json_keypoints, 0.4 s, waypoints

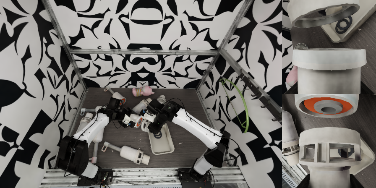R 229 -48 207, 10 18 -98, 82 -57 -3, 51. L 313 79 168, 16 -76 -63, -65 41 -65, 72. Camera -91 66 900, 65 -5 -76, -3 -100 4
{"right": {"points": [217.5, -69.6, 324.0, 199.9, -27.4, 207.5, 258.2, -67.8, 205.7]}, "left": {"points": [294.1, 169.6, 244.2, 283.4, 97.3, 138.5, 342.8, 60.0, 198.0]}}

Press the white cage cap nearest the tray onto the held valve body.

{"right": {"points": [222.1, -50.3, 324.1, 213.3, -11.3, 207.3, 260.4, -45.4, 206.8]}, "left": {"points": [293.9, 169.5, 244.2, 287.9, 94.2, 143.3, 337.8, 62.8, 193.4]}}
